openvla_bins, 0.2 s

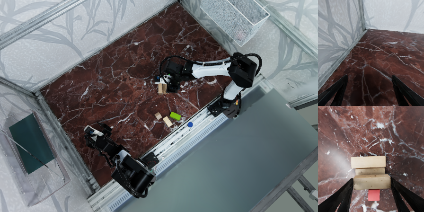R 52 -122 1092, -39 22 89, 0 -97 24, 74. L -357 135 994, -74 -42 53, 59 -78 21, 92. Camera 1064, 0 -26 -96

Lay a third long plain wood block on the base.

128 128 128 128 128 128 175 128 128 128 128 128 128 255
